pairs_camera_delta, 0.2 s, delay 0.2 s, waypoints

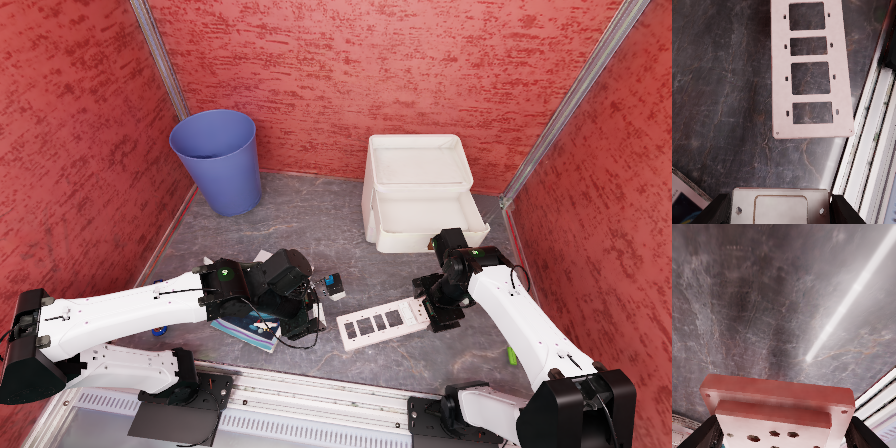R 209 206 724, -19 57 80, 26 81 -52, 69. L -40 194 661, 55 42 72, 24 75 -62, 56. Camera 821, 2 -62 -78

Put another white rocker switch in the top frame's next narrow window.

R: position x=+0 y=+0 z=+0 rotation rx=+0.0 ry=-0.1 rz=-0.1 grip=-15 | L: position x=+64 y=-21 z=-24 rotation rx=+3.1 ry=+5.2 rz=-6.2 grip=-41
